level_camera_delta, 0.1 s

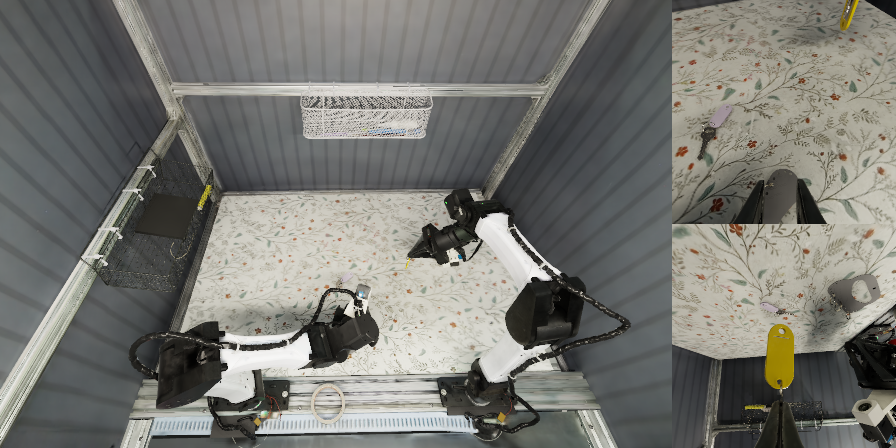R 219 701 426, -69 72 -1, -5 -7 -100, 2. L 72 781 299, 39 56 73, 89 -3 -45, 23. Camera 900, 0 79 61, 100 0 0

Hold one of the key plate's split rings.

R500500500500500500498 L480513485495525517501
